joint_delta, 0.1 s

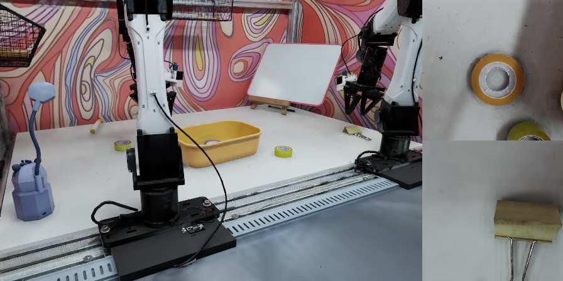R joints -34 82 54 -60 -9 -27, 213 -417 83, 12 10 -99, -13 -98 -12, 57. L joints -12 110 90 -59 13 56, 389 182 106, 12 -26 -96, -93 -37 -2, 80. Camera -461 437 320, 85 -42 -32, -45 -89 0

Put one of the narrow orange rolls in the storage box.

R500500500500500500499 L500514516488526512501
